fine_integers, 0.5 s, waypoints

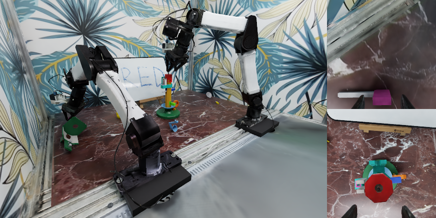R 313 -17 266, 49 3 -87, 9 -100 1, 50. L 559 467 29, 35 36 -86, 80 -59 7, 39. Camera -301 462 349, 77 -53 -36, -57 -82 0
31289,-1716,26562,-30243,-1422,-7914,4963,55897,46656,2875,-25576,-13227,-7360,3905

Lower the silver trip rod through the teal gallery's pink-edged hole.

31289,-1718,26562,-30229,-1435,-7927,4949,55776,46627,2776,-25499,-13342,-7355,0
